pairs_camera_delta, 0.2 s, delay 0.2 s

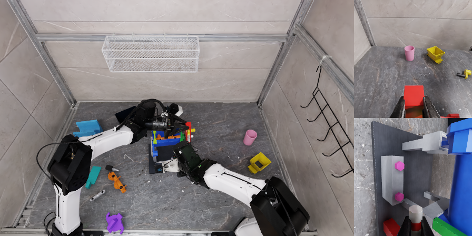R -2 179 850, -34 0 94, -11 -99 -4, 13. L 35 33 830, 96 7 25, 11 76 -64, 22. Camera 873, 0 -65 -76

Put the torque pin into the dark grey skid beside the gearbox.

R: position x=-1 y=-13 z=-4 rotation rx=+2.7 ry=-0.6 rz=+1.8 grip=-13 | L: position x=+0 y=+0 z=+0 rotation rx=-0.1 ry=+0.0 rz=+0.1 grip=-22
